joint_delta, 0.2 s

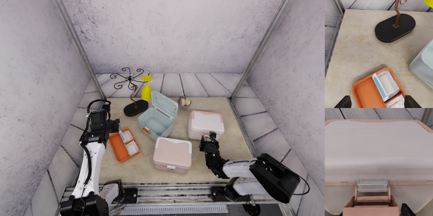R joints 37 78 8 46 46 17, 298 -226 109, 95 -17 -28, -17 -98 1, 57. L joints 10 62 56 -35 5 3, 329 349 245, 75 5 -65, 7 -100 0, 59. Camera -121 75 900, 65 -2 -76, -2 -100 1

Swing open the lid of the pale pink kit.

R500497502517494484501 L500500500500500500501
